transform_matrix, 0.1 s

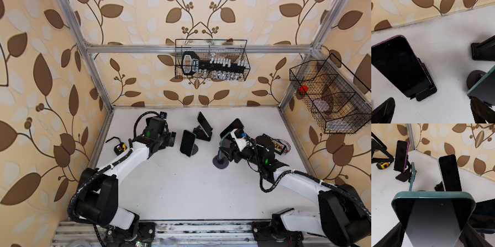R 328 -118 168, 68 67 -31, 70 -72 -2, 71. L 392 187 163, 74 -7 -67, -19 -98 -10, 93. Camera -162 77 885, 65 -1 -76, -1 -100 0
right matrix: 0.232 0.698 0.678 0.328 0.203 -0.716 0.668 -0.118 0.951 -0.017 -0.308 0.168; gripper: 0.071
left matrix: 0.647 -0.189 0.739 0.392 -0.201 -0.977 -0.074 0.187 0.736 -0.101 -0.670 0.163; gripper: 0.093

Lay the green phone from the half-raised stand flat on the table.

right matrix: 0.468 0.607 0.642 0.297 0.105 -0.760 0.642 -0.138 0.877 -0.233 -0.420 0.172; gripper: 0.030
left matrix: 0.604 -0.384 0.699 0.402 -0.322 -0.919 -0.226 0.120 0.729 -0.089 -0.679 0.201
